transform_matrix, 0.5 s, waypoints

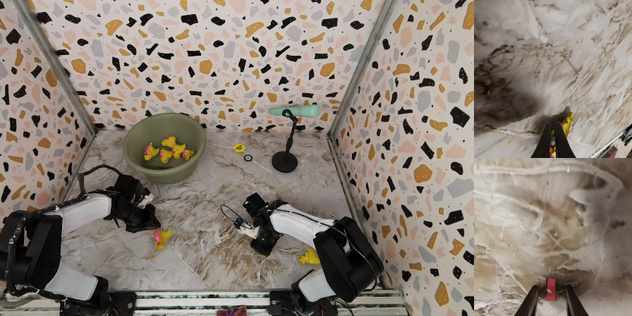R 167 -198 14, -1 -1 -100, 84 -54 0, 28. L 242 180 33, 8 -49 -87, 11 -86 49, 4. Camera -161 -72 876, 65 -4 -76, -2 -100 3
right matrix: 0.545 0.838 -0.011 0.167 0.838 -0.545 -0.009 -0.198 -0.013 -0.004 -1.000 0.014; gripper: 0.028
left matrix: 0.990 0.110 0.083 0.242 0.136 -0.863 -0.486 0.180 0.019 0.492 -0.870 0.033; gripper: 0.004

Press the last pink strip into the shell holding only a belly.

right matrix: 0.545 0.838 -0.013 0.167 0.838 -0.545 -0.010 -0.198 -0.015 -0.005 -1.000 0.014; gripper: 0.029
left matrix: 0.992 0.107 0.071 0.239 0.128 -0.856 -0.501 0.177 0.007 0.506 -0.862 0.032; gripper: 0.000
